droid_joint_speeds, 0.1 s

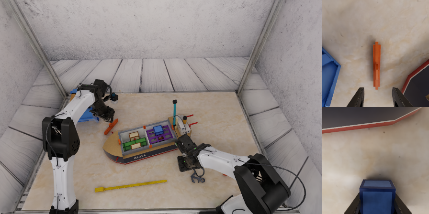R joints 33 83 39 -31 6 22, 236 -175 18, 28 5 -96, 16 -99 -1, 42. L joints -9 128 116 -69 4 21, 466 227 95, 15 -8 -99, -50 -87 0, 39. Camera -136 -49 865, 66 -1 -75, -2 -100 -1

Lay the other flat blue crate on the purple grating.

[-0.03, -0.17, 0.16, -0.30, -0.02, -0.06, 0.66, 0.00, 0.00, 0.00, 0.00, 0.00, 0.00, 0.59]
